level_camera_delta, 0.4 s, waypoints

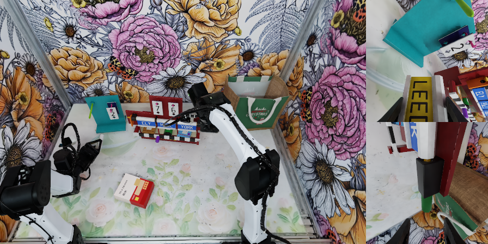R 127 667 563, 27 85 46, 10 -50 86, 42. L -378 795 540, 28 25 93, 55 -83 6, 54. Camera 885, 1 76 65, 100 -1 0

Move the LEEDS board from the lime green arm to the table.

R500500500500500500499 L533515520511524594489
